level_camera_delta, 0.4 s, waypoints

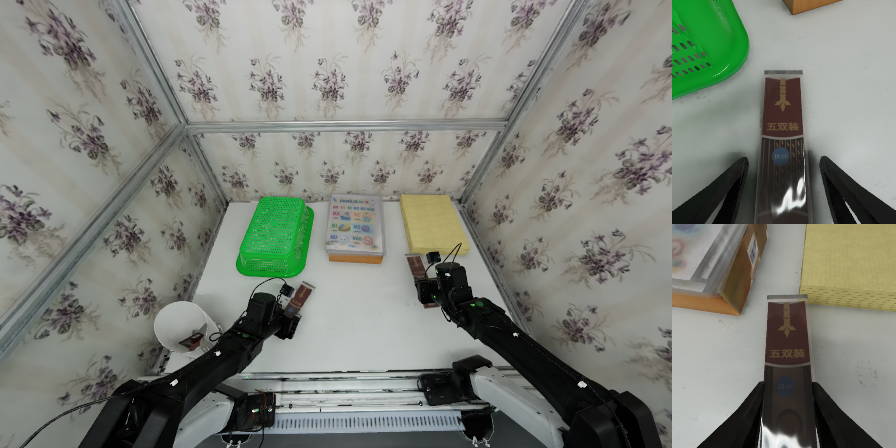R 287 702 346, -6 73 68, 100 0 10, 47. L -156 765 272, 31 76 58, 89 -1 -46, 72. Camera 786, 0 76 65, 100 0 0

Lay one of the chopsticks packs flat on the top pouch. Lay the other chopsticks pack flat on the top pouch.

R500501500500499500488 L502504508505500499496
